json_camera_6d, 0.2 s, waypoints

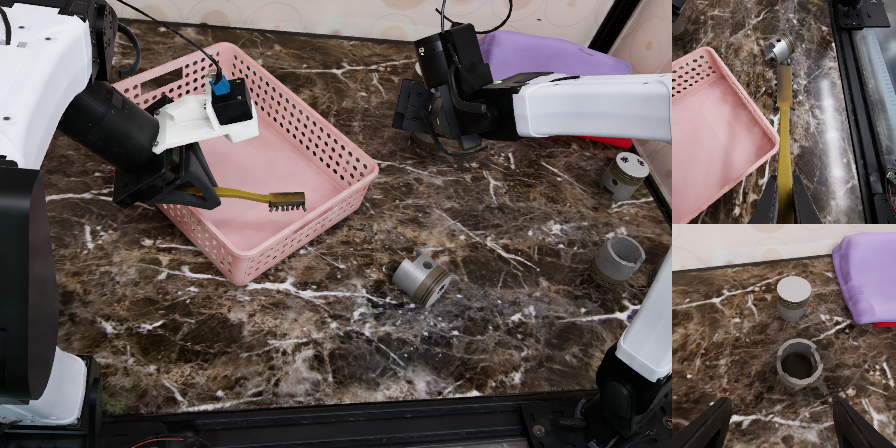R 141 -164 951, -3 -20 98, 98 17 6, 73. L -130 -30 662, 55 46 70, 13 78 -62, 10. Camera 703, 19 -63 -76
{"right": {"position": [0.141, -0.164, 0.951], "rotation": [0.181, -0.964, -0.196, 0.983, 0.172, 0.065], "gripper": 0.073}, "left": {"position": [-0.130, -0.030, 0.662], "rotation": [0.822, -0.435, -0.369, 0.133, 0.776, -0.617], "gripper": 0.010}}

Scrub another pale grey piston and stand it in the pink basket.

{"right": {"position": [0.219, -0.161, 0.955], "rotation": [0.284, -0.930, -0.233, 0.957, 0.291, 0.003], "gripper": 0.079}, "left": {"position": [-0.129, -0.031, 0.662], "rotation": [0.821, -0.434, -0.372, 0.132, 0.777, -0.616], "gripper": 0.000}}
